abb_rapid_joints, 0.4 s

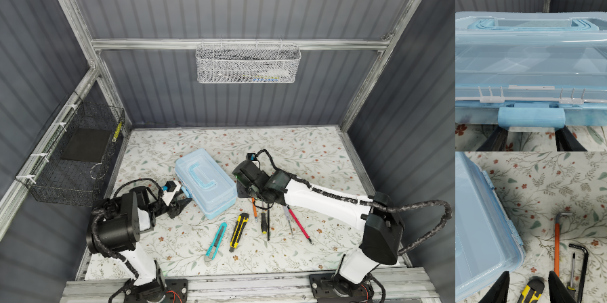R joints 52 97 77 -37 22 43, 308 -4 154, 59 17 -79, 10 -98 -14, 37. L joints 14 100 22 40 64 33, 323 233 58, 56 -78 -28, -81 -59 3, 46. Camera -120 84 879, 63 -3 -77, -4 -100 1
T_ROB_R: MoveAbsJ [51.9,97.1,76.7,-36.8,21.7,42.7], vmax, fine, tool0;
T_ROB_R: g_MoveTo 37.5;
T_ROB_L: MoveAbsJ [14.4,99.6,22.3,40.0,63.6,32.8], vmax, fine, tool0;
T_ROB_L: g_MoveTo 46.3;

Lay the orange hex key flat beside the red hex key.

T_ROB_R: MoveAbsJ [46.0,106.3,69.4,-32.9,19.5,40.1], vmax, fine, tool0;
T_ROB_R: g_MoveTo 37.4;
T_ROB_L: MoveAbsJ [14.8,99.9,22.0,44.2,63.7,30.4], vmax, fine, tool0;
T_ROB_L: g_MoveTo 35.7;
